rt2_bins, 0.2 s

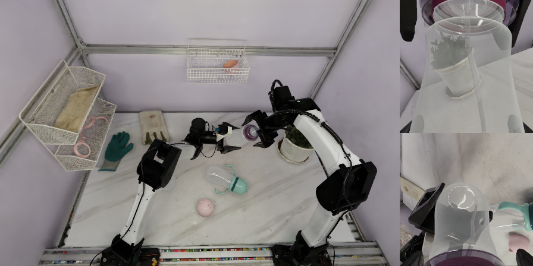R 385 -143 238, 27 47 -84, -73 -47 -50, 87. L 419 -109 167, -8 -100 1, -93 7 -36, 78. Camera -143 82 870, 65 -3 -76, -2 -100 2

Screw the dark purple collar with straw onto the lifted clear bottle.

0 128 128 127 128 128 129 14 128 128 128 129 128 129 153
